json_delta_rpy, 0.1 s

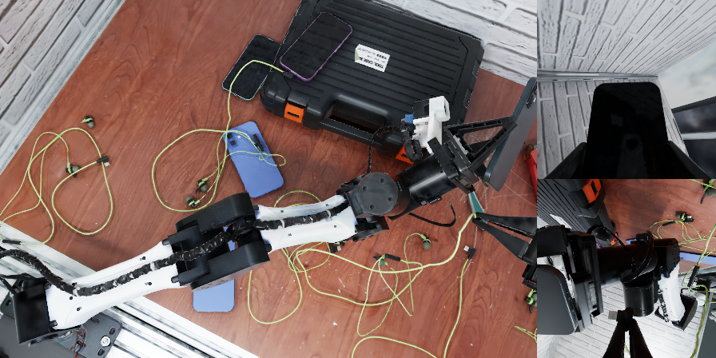R 371 -213 234, 21 82 -53, -94 2 -35, 7. L 494 -203 246, 63 -52 58, -27 55 79, 72. Camera 149 1 758, 28 12 -95, 42 -91 1

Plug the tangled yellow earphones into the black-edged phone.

{"right": {"grip": 0.00}, "left": {"grip": 0.32}}
